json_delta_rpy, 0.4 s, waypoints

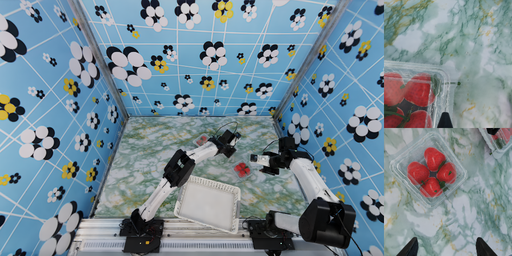R 276 -305 128, 34 22 -92, 93 -21 29, 60. L 417 -172 48, 36 -51 -78, -80 -60 3, 0. Camera -108 68 900, 64 0 -77, 1 -100 0

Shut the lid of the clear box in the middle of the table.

{"right": {"position": {"x": -0.4, "y": 0.1, "z": -0.3}}, "left": {"position": {"x": 2.5, "y": 1.7, "z": 28.0}, "rotation": {"roll": -0.3, "pitch": -0.2, "yaw": 0.0}}}
